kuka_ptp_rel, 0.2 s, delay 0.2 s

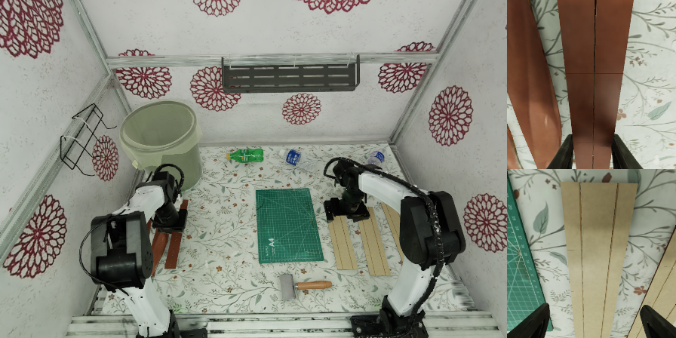R joints 8 107 74 -59 -1 11, 326 -257 59, -1 0 -100, -5 -100 0, 88. L joints 3 107 72 -54 0 7, 334 320 49, 2 -1 -100, -8 -100 0, 35. Camera -104 68 878, 64 -3 -77, -7 -100 -2

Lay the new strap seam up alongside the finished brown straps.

R: PTP_REL {A1 0.01, A2 0.81, A3 -0.88, A4 1.73, A5 0.01, A6 0.01}
R: GRIP(88.4)
L: PTP_REL {A1 0.23, A2 0.81, A3 -1.09, A4 1.96, A5 -0.02, A6 0.28}
L: GRIP(29.4)
